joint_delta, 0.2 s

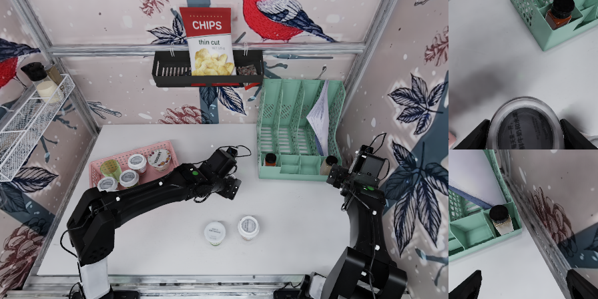R joints -27 72 53 -22 1 0, 331 -471 187, 66 -34 -67, -45 -89 0, 85. L joints -51 110 89 -32 -12 -15, 342 -65 150, 53 -32 -79, -53 -85 -1, 72. Camera -124 -59 875, 64 0 -76, 0 -100 -1

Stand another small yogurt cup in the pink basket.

R500500500500500500501 L557411439507389400496
